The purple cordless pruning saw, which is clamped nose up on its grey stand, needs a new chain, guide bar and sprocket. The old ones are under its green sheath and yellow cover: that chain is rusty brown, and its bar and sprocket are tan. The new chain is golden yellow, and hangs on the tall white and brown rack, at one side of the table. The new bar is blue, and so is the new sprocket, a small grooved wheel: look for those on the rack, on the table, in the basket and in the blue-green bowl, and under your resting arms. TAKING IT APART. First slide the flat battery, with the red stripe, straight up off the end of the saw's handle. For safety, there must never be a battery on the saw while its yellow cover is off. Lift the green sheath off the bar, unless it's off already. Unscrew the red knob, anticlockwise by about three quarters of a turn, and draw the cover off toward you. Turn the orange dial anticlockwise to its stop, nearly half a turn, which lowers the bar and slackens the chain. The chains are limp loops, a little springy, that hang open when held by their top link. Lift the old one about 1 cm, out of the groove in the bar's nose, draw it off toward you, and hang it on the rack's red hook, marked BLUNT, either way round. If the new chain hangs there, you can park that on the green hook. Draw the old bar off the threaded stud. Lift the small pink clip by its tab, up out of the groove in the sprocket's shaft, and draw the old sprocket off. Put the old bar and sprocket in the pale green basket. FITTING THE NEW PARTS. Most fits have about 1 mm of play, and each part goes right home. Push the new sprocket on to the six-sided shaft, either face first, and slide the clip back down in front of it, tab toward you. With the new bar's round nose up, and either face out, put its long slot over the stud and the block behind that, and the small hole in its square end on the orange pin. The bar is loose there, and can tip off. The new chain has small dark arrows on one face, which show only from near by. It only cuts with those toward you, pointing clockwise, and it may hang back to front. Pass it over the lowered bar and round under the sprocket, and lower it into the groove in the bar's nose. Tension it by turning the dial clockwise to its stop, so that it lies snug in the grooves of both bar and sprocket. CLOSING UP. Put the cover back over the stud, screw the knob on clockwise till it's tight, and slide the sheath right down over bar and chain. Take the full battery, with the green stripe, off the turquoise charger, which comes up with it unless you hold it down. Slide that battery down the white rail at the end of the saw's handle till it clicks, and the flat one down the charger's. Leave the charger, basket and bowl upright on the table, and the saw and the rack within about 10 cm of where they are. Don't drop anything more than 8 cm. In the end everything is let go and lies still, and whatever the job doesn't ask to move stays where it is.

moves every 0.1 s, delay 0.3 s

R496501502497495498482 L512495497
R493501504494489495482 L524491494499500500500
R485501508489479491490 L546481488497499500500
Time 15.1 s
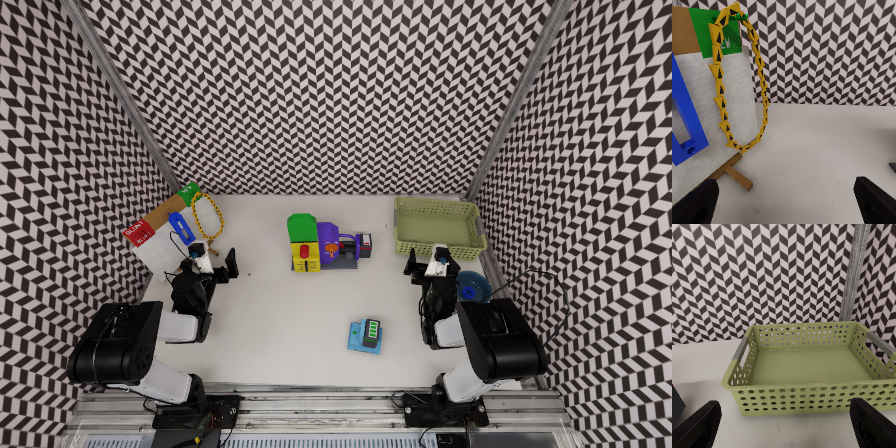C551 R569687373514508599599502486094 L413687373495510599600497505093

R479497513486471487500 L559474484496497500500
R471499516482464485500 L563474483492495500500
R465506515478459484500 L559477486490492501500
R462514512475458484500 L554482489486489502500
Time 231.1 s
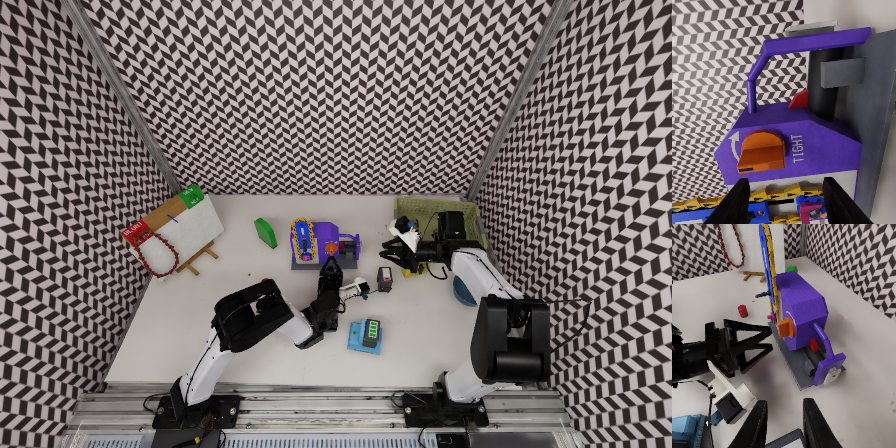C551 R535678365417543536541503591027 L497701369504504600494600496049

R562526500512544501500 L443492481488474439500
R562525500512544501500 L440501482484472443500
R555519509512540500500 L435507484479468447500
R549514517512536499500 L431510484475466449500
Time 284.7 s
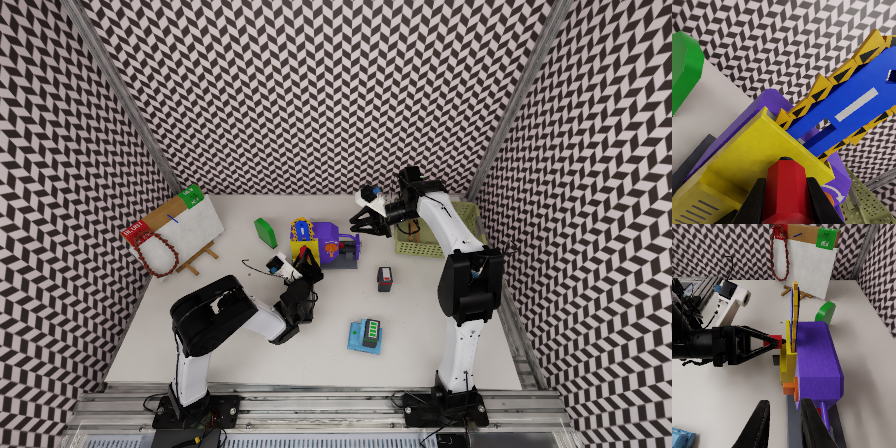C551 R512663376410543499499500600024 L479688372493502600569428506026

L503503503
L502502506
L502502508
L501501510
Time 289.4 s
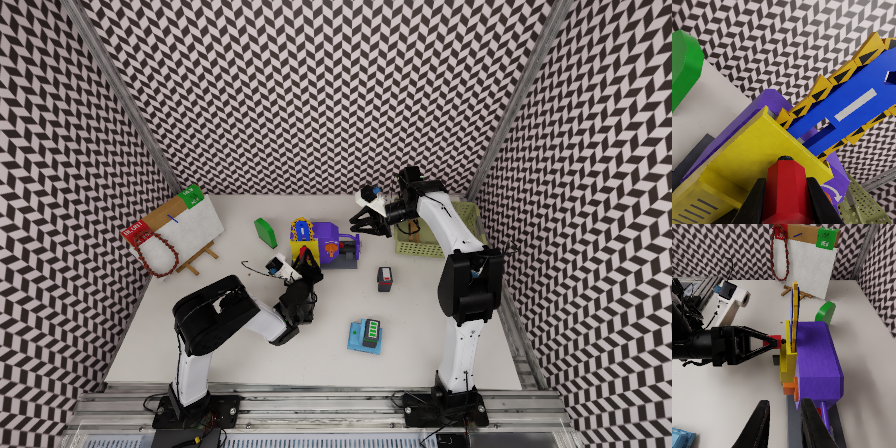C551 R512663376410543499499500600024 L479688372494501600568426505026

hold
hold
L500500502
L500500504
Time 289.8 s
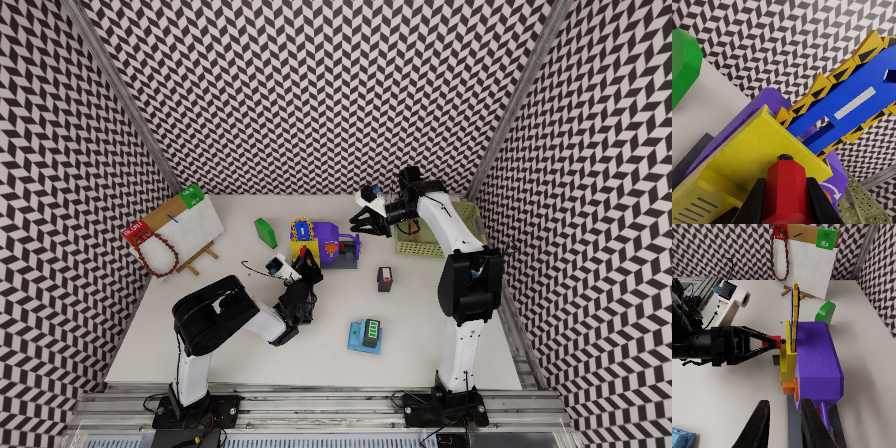C551 R512663376410543499499500600024 L479688371495501600568427504026

L501500506
L502499508
L501499509
L501499511
L501499511
L501499511
L501499511
L502499511
L502500511
L502500510
L502500509
L502500509
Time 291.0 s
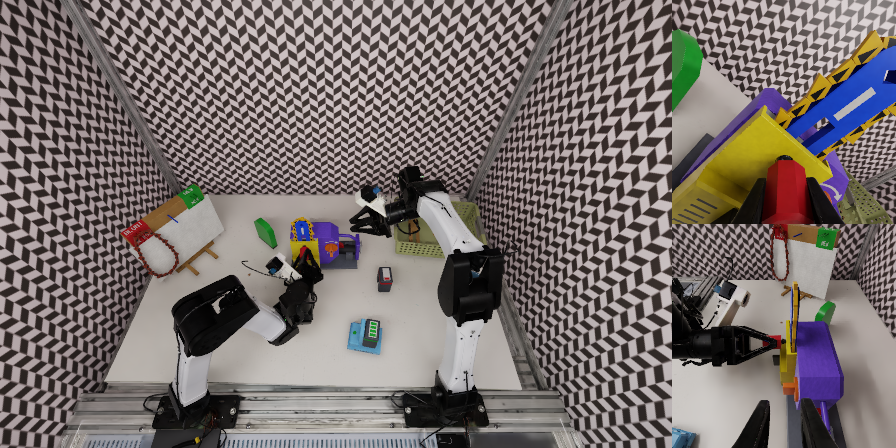C551 R512663376410543499499500600024 L479688372494501600568427505026

L502499509
L502499507
L502499505
L502499505500501493490
L502499505500501487490
L502499505501501474490
L502499505501501464490
L501499505501500456490
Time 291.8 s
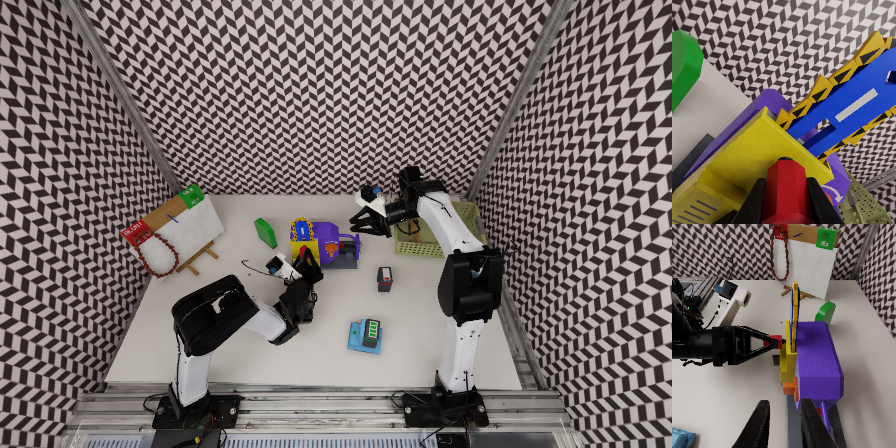C551 R512663376410543499499500600024 L479688372494501600567426505026

L501499505501500452490
L501499505501500456490
L501499505501500460490
L501499505501500468490
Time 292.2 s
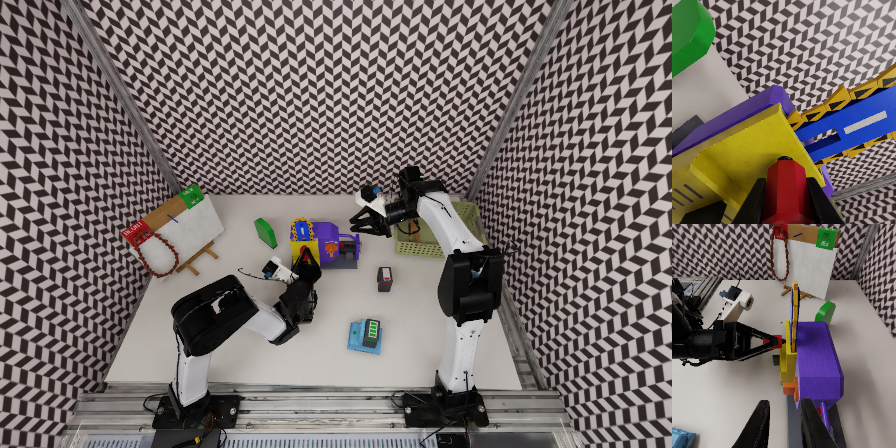C551 R512663376410543499499500600024 L479688372495502600542409504026

L501499506501500474490
L501499506500500490490
L501499506500501504490
L501500506500501522490
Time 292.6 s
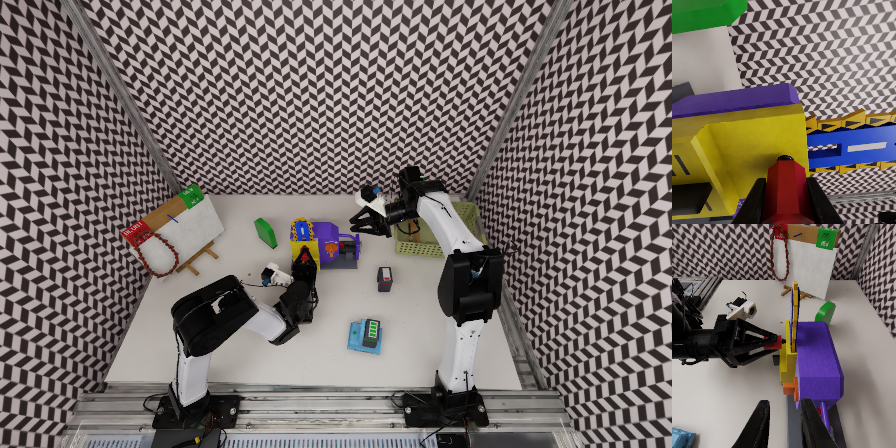C551 R512663376410543499499500600024 L479688372495503600509400503026

L501500506499501536490
L501500506499501546490
L501500506499501551490
L501500506499501553490
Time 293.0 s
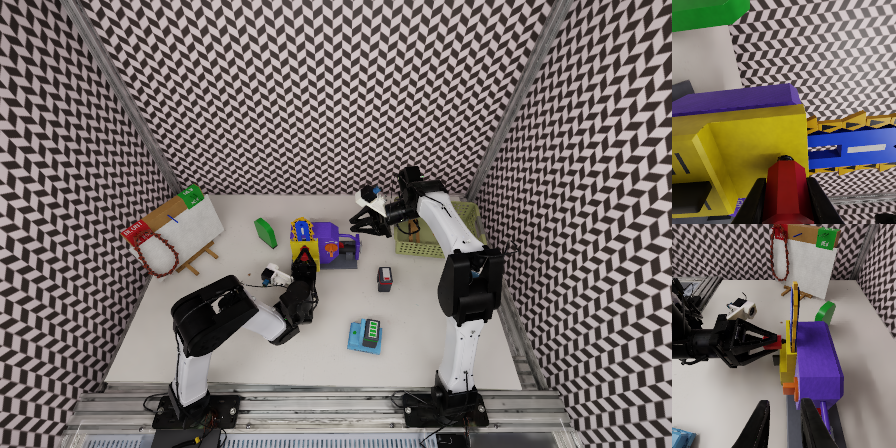C551 R512663376410543499499500600024 L479688372495503600514401503026

L501500505499501554490
L501500505499501555490
L501500505499501556490
L501500505499501556490
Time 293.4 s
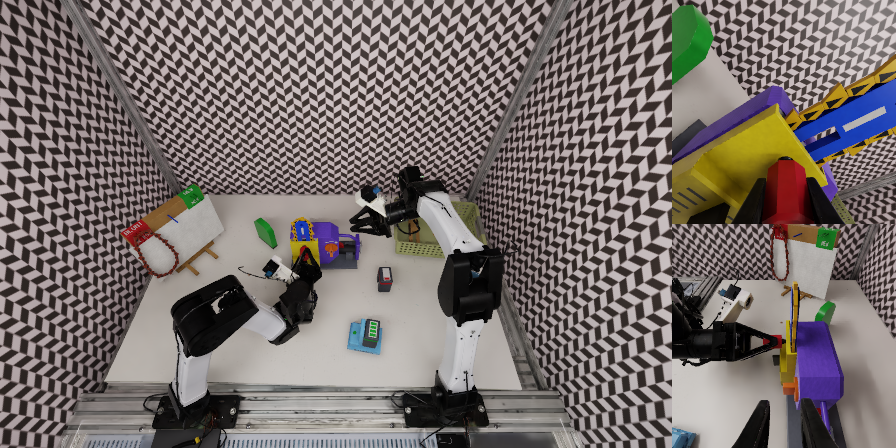C551 R512663376410543499499500600024 L479688372494502600552414505026

L501500505499501556490
L501500505499501555490
L501500505499501555490
L501501505499501556490
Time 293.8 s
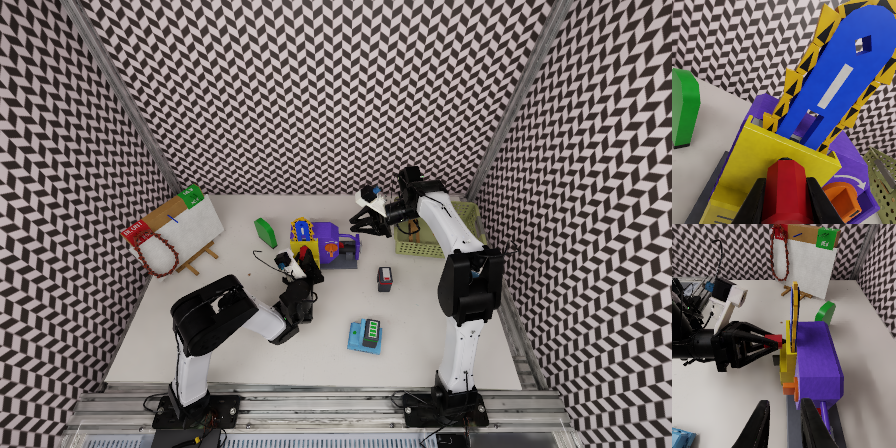C551 R512663376410543499499500600024 L479688372494501600591458506026

L501501505499501556490
L501501505499501556490
L501501505499501555490
L501501505499501555490
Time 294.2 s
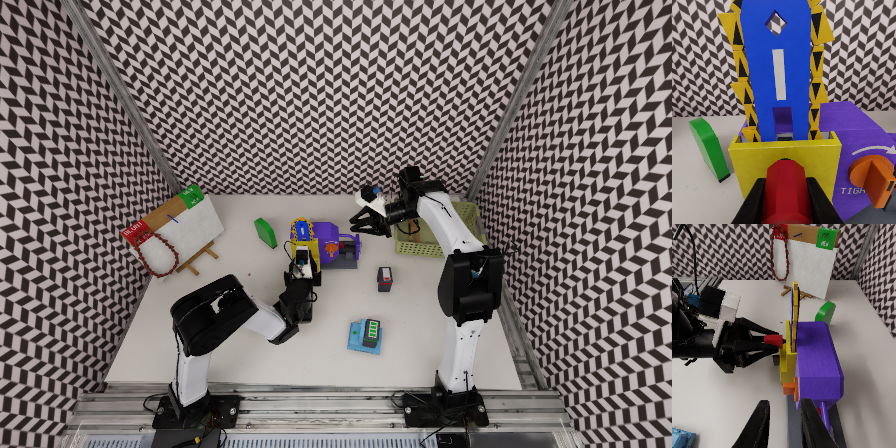C551 R512663376410543499499500600024 L478688372494500600599510506025

L501501505499501555490
L501501505499500555490
L501501505499500555490
L501500505499500555490
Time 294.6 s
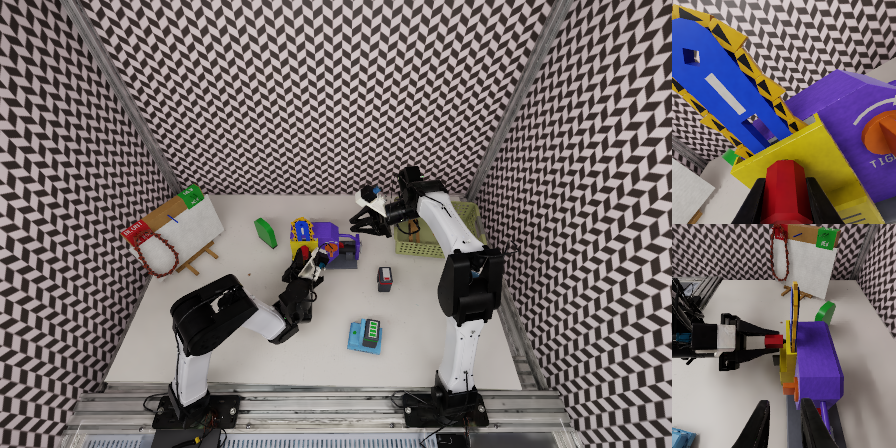C551 R512663376410543499499500600024 L478688372496499600580560504025

L501500505499500554490
L501500505499500554490
L501500505499500554490
L501500505499500548490
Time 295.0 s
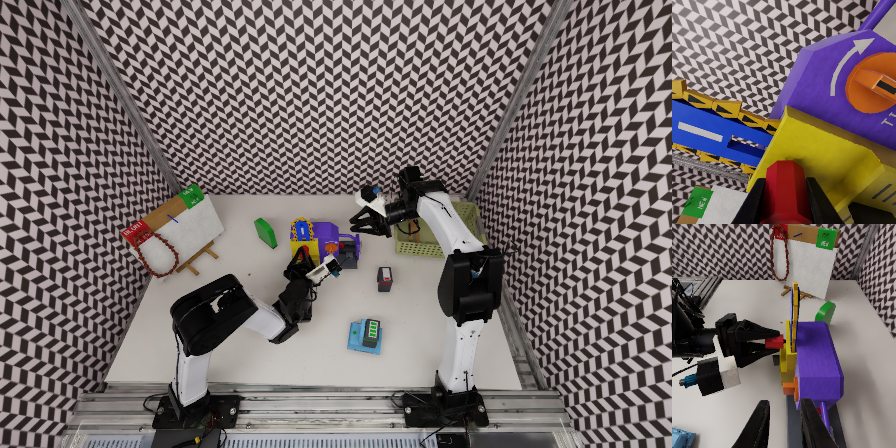C551 R512663376410543499499500600024 L478687373497499600538593502025

L501500505499500542490
L500500505499500532490
L500501504499500525490
L501501504500500516490
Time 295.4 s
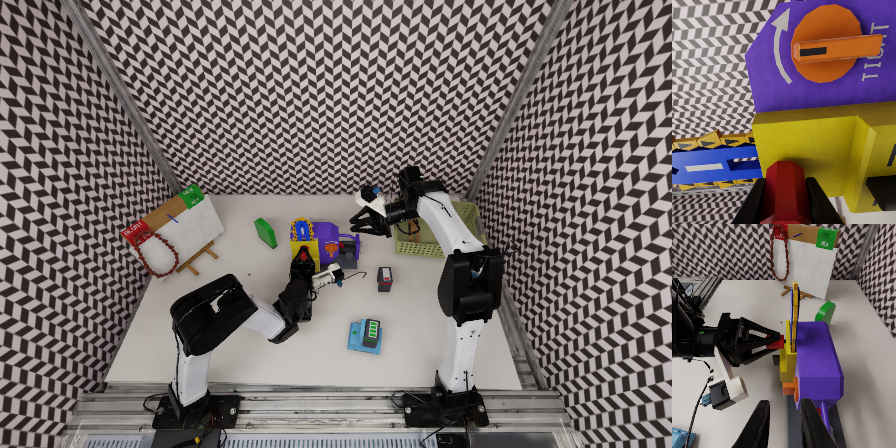C551 R512663376410543499499500600024 L479687373498500600488599500025

L501501504500500509490
L500501504500500504490
L500501504
L500501504
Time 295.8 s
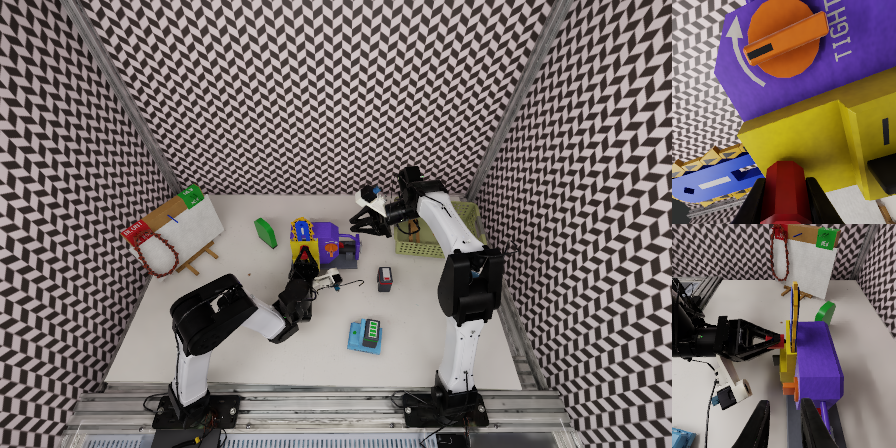C551 R512663376410543499499500600024 L479687373498500600464593499025

L501501504
L501501504
L501500504
L501500504
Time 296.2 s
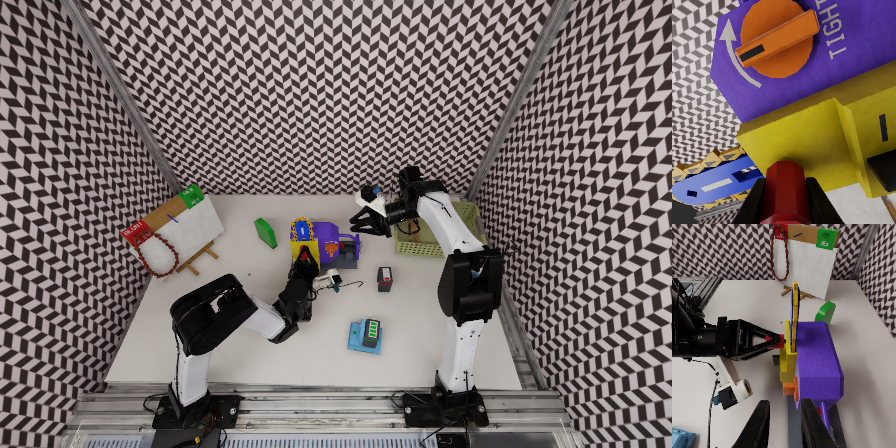C551 R512663376410543499499500600024 L479687373498500600461592499026

L501501504
L500500502
L500500500
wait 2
L500500500500500499519
L500500500500500499519
L500499500501500498514
L501493499503500496500
L502492499503501495500
L501492499503500495500
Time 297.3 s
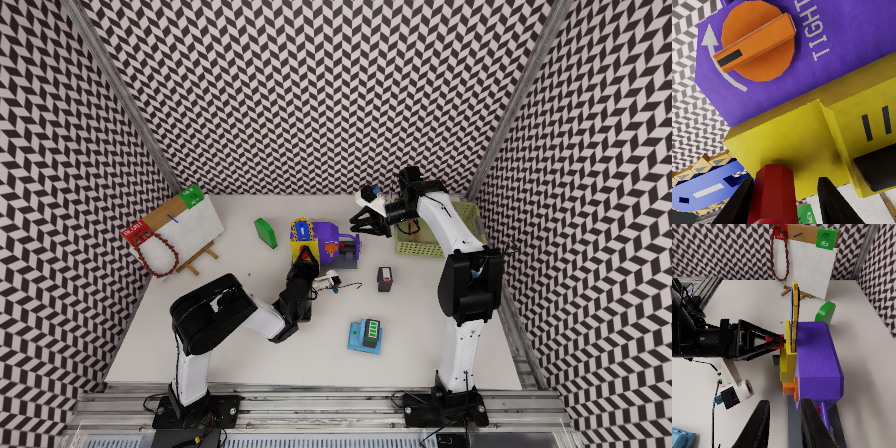C551 R512663376410543499499500600024 L478689373498503600458591497043

L502493499503500485500
L503494499503500475500
L502496500503500456500
L502497501503499442500
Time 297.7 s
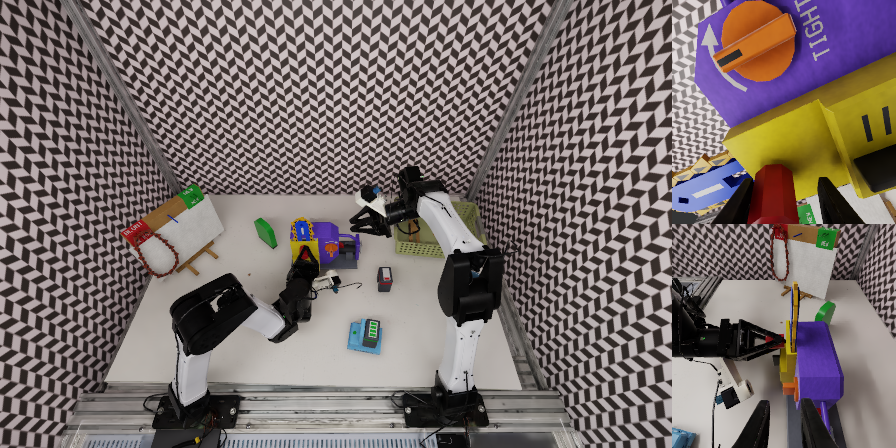C551 R512663376410543499499500600024 L478689373498502600460592497043

L501497501502499431500
L501497501502499425500
L501496501503499422500
L501496501503499421500
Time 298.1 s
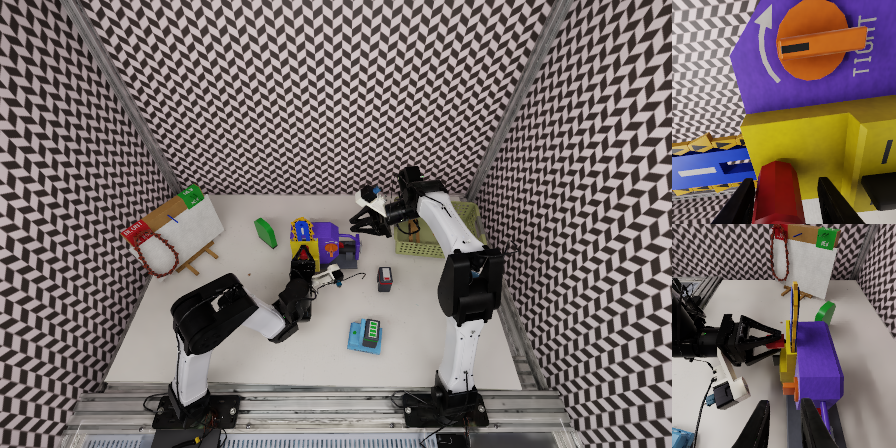C551 R512663376410543499499500600024 L478689373498501600497600499043

L501496501503499421500
L501496501502500421500
L501496501502500421500
L501496501502500420500
